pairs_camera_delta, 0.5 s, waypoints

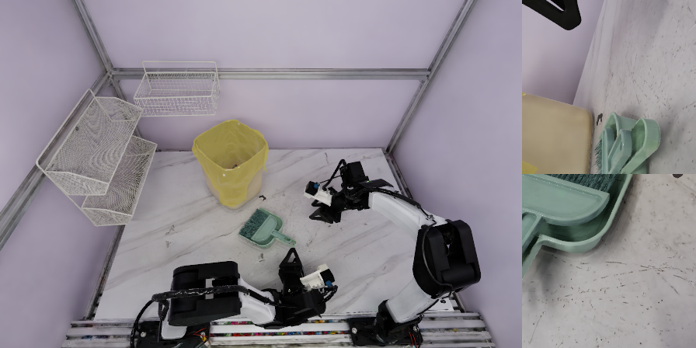R 182 125 899, -62 34 71, 28 -75 60, 45. L 106 259 825, 15 -61 78, 30 78 55, 41. Camera 893, 1 -63 -77

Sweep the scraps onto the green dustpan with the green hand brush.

R: position x=+0 y=+0 z=+1 rotation rx=-0.6 ry=+0.2 rz=+0.0 grip=+1 | L: position x=-10 y=+0 z=-29 rotation rx=+0.9 ry=-0.8 rz=-1.4 grip=+7
